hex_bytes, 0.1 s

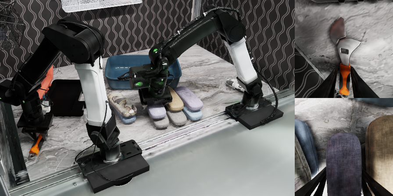R 31 614 888, -8 93 36, 97 -1 25, 70. L -367 652 739, -6 99 15, 100 6 0, 35. Camera 667, 1 55 84, 100 -1 0

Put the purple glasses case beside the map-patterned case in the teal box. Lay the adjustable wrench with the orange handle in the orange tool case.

7FE7FA7FF800800800B108037FC801800800800FFF
